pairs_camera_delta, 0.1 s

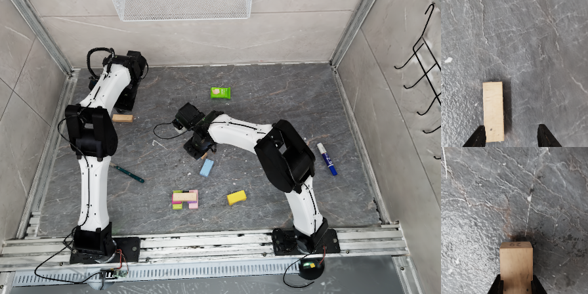R -85 8 938, -23 27 93, 64 -68 36, 24. L -367 -156 979, -46 33 82, 7 -91 40, 46. Camera 862, 1 -47 -88

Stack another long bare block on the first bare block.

R: position x=-9 y=+23 z=-83 rotation rx=+0.7 ry=-7.6 rz=-12.1 grip=-10 | L: position x=-6 y=+19 z=+4 rotation rx=-4.5 ry=-2.7 rz=-0.2 grip=-1
